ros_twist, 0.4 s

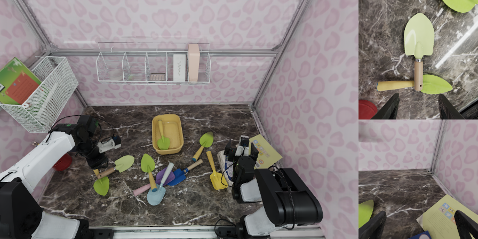R 356 -355 131, 95 -29 -13, -28 -95 10, 94. L 279 279 126, 6 -8 -100, -80 -59 0, 52. Camera -45 -59 803, 64 -1 -77, -1 -100 0

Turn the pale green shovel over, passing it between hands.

right_twist: {linear: {x: 0.000, y: 0.000, z: 0.000}, angular: {x: 0.00, y: 0.00, z: 0.00}}
right_gripper: {position: 0.094}
left_twist: {linear: {x: -0.001, y: 0.002, z: -0.047}, angular: {x: 0.00, y: 0.01, z: 0.00}}
left_gripper: {position: 0.052}
